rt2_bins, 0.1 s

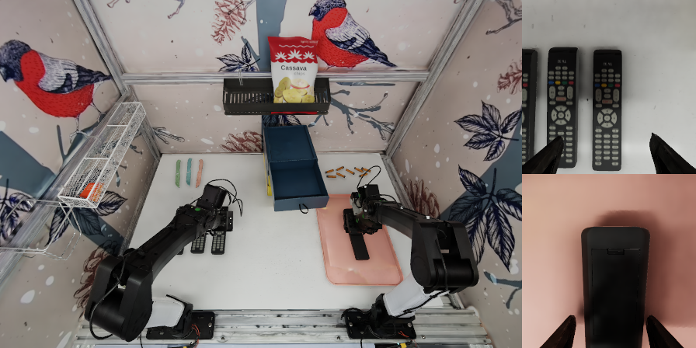R 326 -303 23, 27 1 -96, 2 -100 0, 66. L 307 218 106, 45 1 -89, 0 -100 -1, 80. Camera -116 53 880, 64 1 -77, 0 -100 -1

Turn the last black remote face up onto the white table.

0 128 128 128 128 128 128 78 128 128 128 128 128 128 42
